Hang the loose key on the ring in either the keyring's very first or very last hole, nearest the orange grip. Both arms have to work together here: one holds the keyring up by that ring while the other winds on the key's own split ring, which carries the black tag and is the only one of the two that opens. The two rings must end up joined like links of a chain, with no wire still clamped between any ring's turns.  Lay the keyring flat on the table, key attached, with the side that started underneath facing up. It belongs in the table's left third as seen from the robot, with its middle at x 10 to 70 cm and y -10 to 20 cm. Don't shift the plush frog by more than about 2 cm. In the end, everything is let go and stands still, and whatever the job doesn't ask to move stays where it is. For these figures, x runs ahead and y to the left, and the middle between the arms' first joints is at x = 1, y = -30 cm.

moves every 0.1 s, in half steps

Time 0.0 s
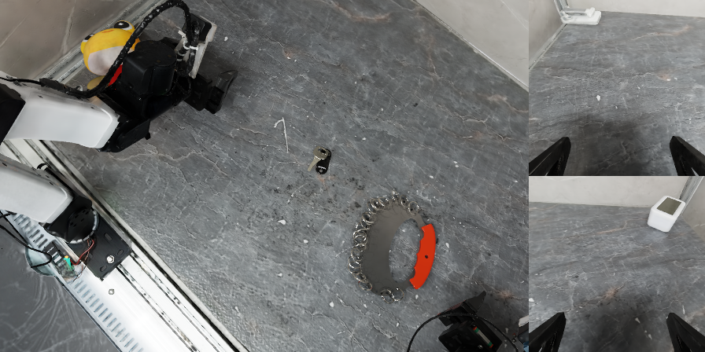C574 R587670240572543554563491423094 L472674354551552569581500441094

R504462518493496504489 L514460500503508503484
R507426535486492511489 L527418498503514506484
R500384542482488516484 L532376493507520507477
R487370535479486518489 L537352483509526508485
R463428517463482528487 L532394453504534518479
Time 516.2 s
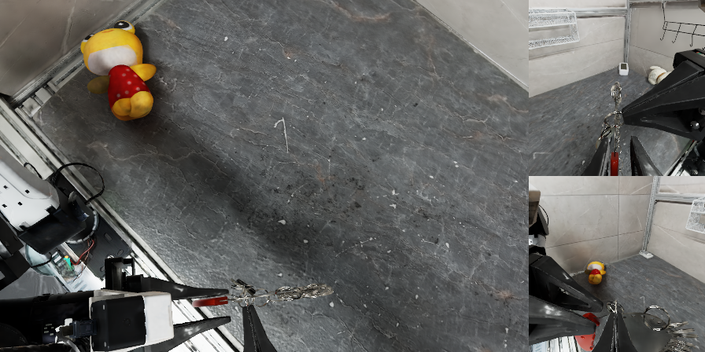C574 R492599248473515595596500527001 L485601249597522512513499401022

L500510494503480500500
L503508494503480500500
L497500500504484501500
L492490506504488501500
L487488513504496501500
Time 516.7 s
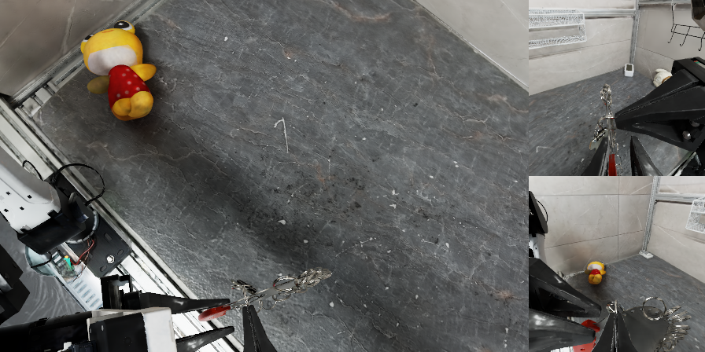C574 R492599248473515595596500527001 L486599247596522519520498402022

L487492518506502500500
L489504523507514501495
L489508526509522503495
L493518516510520504495
L499524504510524504494
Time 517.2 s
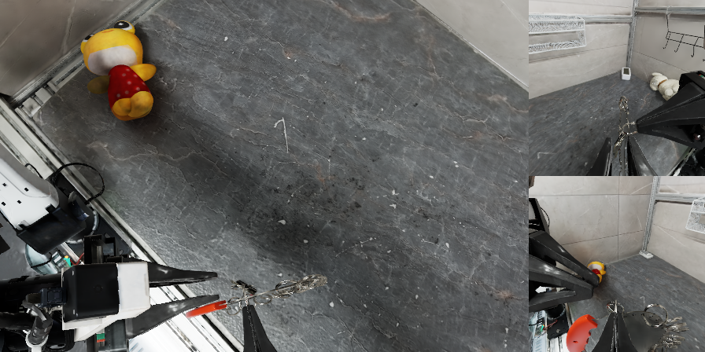C574 R492599248473515595596500527001 L483595253597520512513495401015

L504532493511526506495
L504536496511524506500
L503530491509522506500
L506532489506522506500
L510538487507520507500
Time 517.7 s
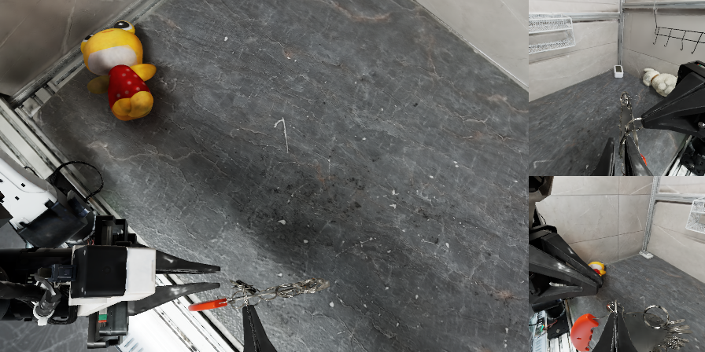C574 R492599248473515595596500527001 L484597255598521502503498400012

L508538486506518506500
L506530483506514506500
L503524483504510504500
L503520486503506503500
L503518489
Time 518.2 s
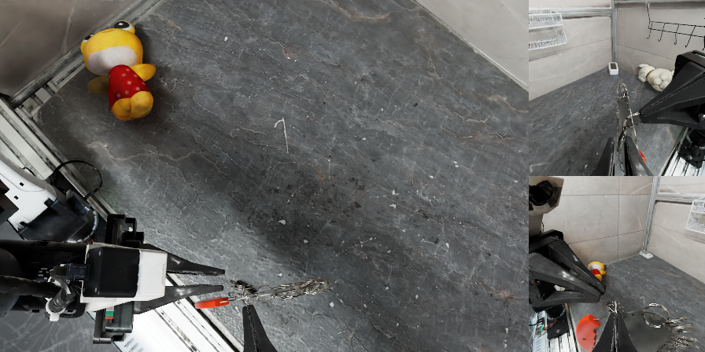C574 R492599248473515595596500527001 L484599255597523497497499400012

L503518491
L501516493
L501512496
L501506496
hold
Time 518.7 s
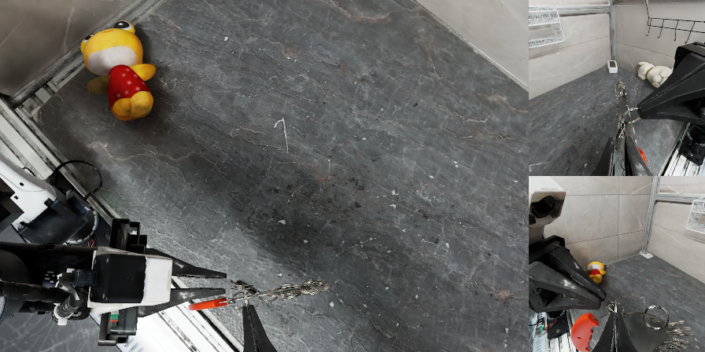C574 R492599248473515595596500527001 L484601254597524497496500400012

hold
hold
hold
hold
hold
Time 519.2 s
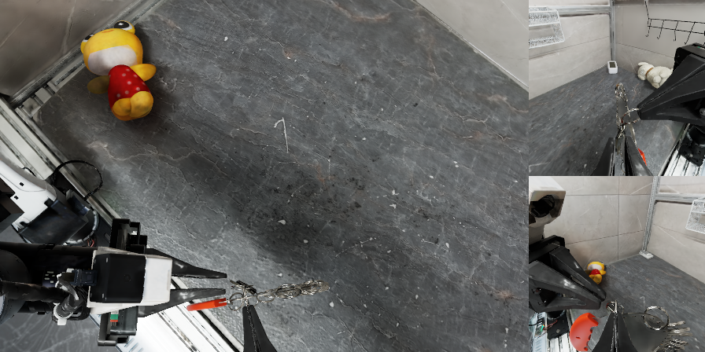C574 R492599248473515595596500527001 L484601254597524497496500400012

hold
hold
hold
hold
hold
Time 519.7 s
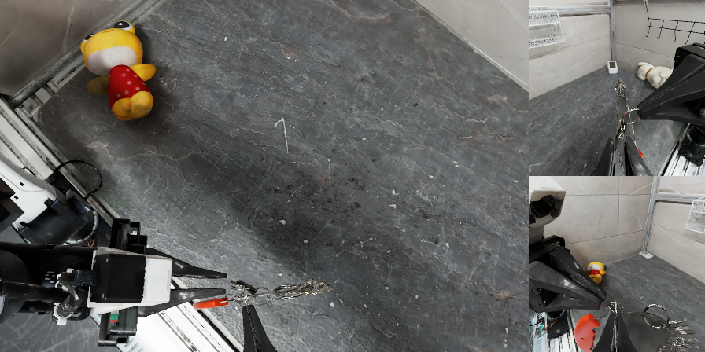C574 R492599248473515595596500527001 L484601254597524497496500400012

hold
hold
hold
hold
hold
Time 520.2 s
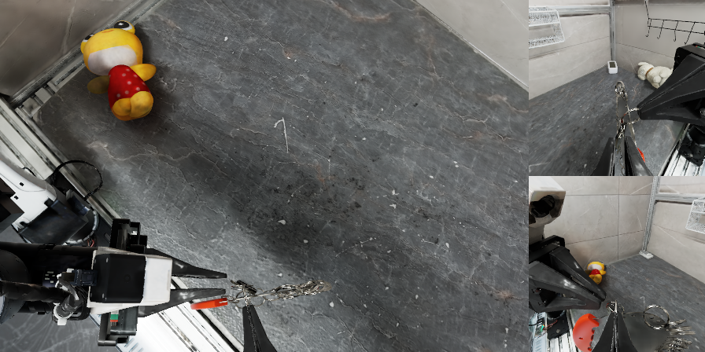C574 R492599248473515595596500527001 L484601254597524497496500400012

hold
hold
hold
hold
hold
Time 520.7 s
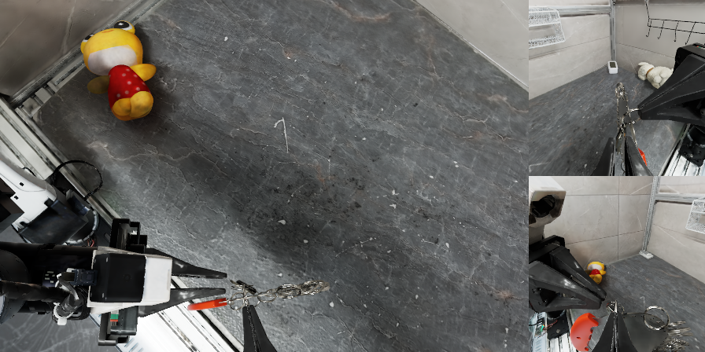C574 R492599248473515595596500527001 L485601254597524497497500400012

hold
hold
hold
hold
hold
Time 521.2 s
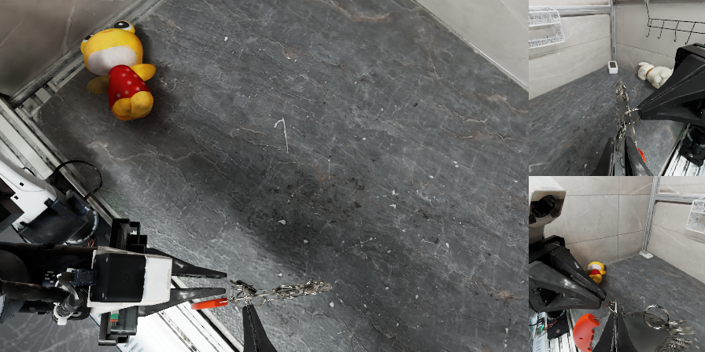C574 R492599248473515595596500527001 L485601254597524497497500400012

hold
hold
hold
hold
hold
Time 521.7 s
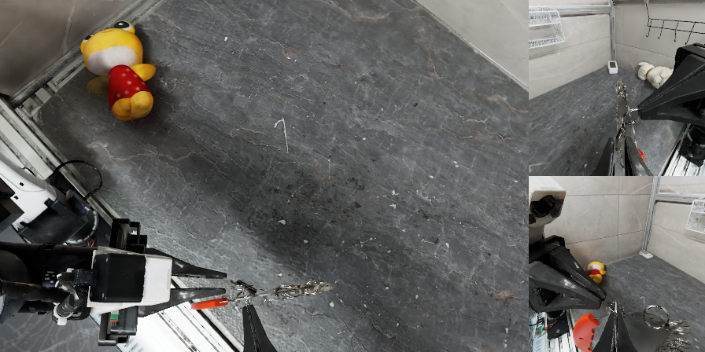C574 R492599248473515595596500527001 L484601254597524497497500400012

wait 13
L503502500500496503500
L504504499500494506500
L506502497500492506500
L507496499499490504500
L507484501496492501500
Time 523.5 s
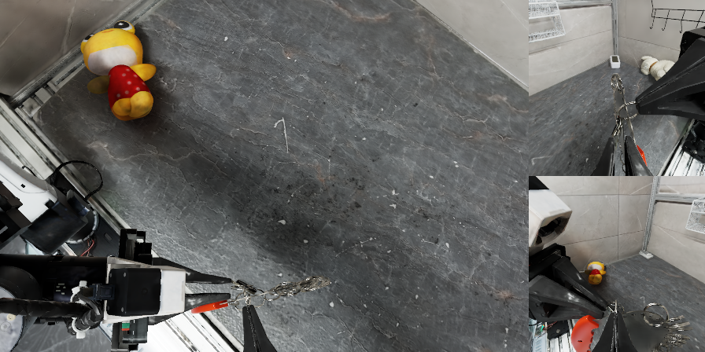C574 R492599248473515595596500527001 L486605252596528500499503400012

L507478507494494497500
L506476508494496497500
L509476508494496494500
L507476507494498494500
L506476506494498494500
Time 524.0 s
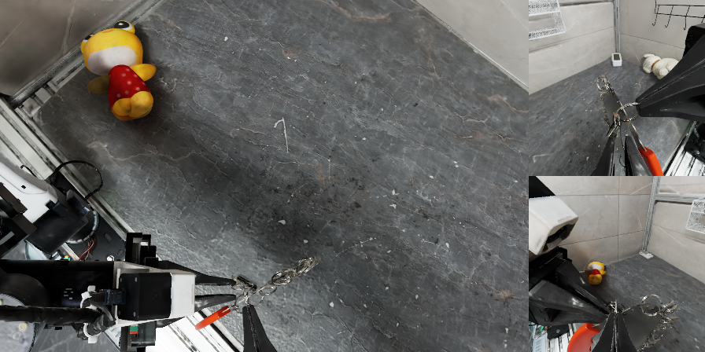C574 R492599248473515595596500527001 L486605252596529502501503400012

L506476503494498494500
L504476501494500494500
L504476501494500494500
L504476501494500494500
L503476500494500494500
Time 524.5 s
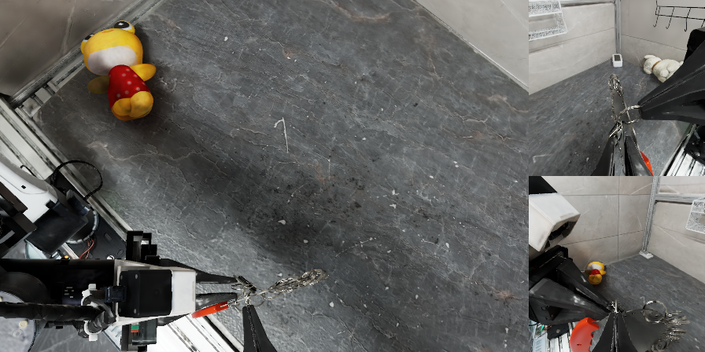C574 R492599248473515595596500527001 L487604253596529502502502400012

L503480500496500496500
L501488499
hold
hold
hold
